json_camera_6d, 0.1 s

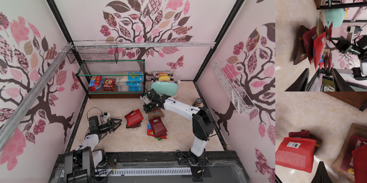R 57 142 878, -44 38 82, 78 -29 55, 0. L -133 230 820, 85 -21 48, 21 -70 -68, 46. Camera 883, -1 -64 -77
{"right": {"position": [0.057, 0.142, 0.878], "rotation": [-0.443, -0.880, 0.174, 0.783, -0.285, 0.552], "gripper": 0.000}, "left": {"position": [-0.133, 0.230, 0.820], "rotation": [-0.481, -0.678, 0.556, 0.208, -0.705, -0.678], "gripper": 0.046}}

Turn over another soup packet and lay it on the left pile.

{"right": {"position": [0.057, 0.142, 0.878], "rotation": [-0.443, -0.879, 0.174, 0.783, -0.285, 0.552], "gripper": 0.000}, "left": {"position": [-0.132, 0.227, 0.832], "rotation": [-0.497, -0.698, 0.516, 0.231, -0.679, -0.697], "gripper": 0.047}}
